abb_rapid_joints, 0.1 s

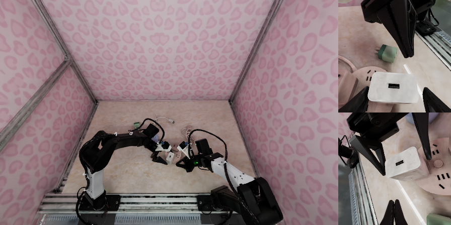R joints 19 68 26 -19 -49 -8, 177 -109 82, 5 81 -58, 68 -45 -58, 0. L joints -38 114 67 -22 60 61, 222 -51 68, -39 -78 -48, -91 40 9, 76. Camera -114 -64 891, 64 1 -77, 0 -100 -1
T_ROB_R: MoveAbsJ [19.3,67.5,26.0,-19.4,-48.7,-8.0], vmax, fine, tool0;
T_ROB_R: g_MoveTo 0.0;
T_ROB_L: MoveAbsJ [-38.0,114.0,66.6,-22.4,59.6,61.3], vmax, fine, tool0;
T_ROB_L: g_MoveTo 76.3;

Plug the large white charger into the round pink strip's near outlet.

T_ROB_L: MoveAbsJ [-36.7,108.8,72.4,-32.9,62.6,64.6], vmax, fine, tool0;
T_ROB_L: g_MoveTo 76.9;
